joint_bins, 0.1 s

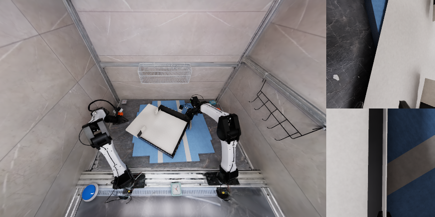R joints 14 127 101 -48 -19 -42, 465 -133 59, 18 39 -90, 86 -51 -5, 3. L joints 30 131 105 -71 48 39, 426 405 77, 28 -68 -68, -19 -73 65, 34. Camera -42 90 799, 64 -2 -77, -3 -100 0

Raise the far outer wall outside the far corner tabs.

129 137 142 122 127 124 0 128 127 128 128 128 128 93
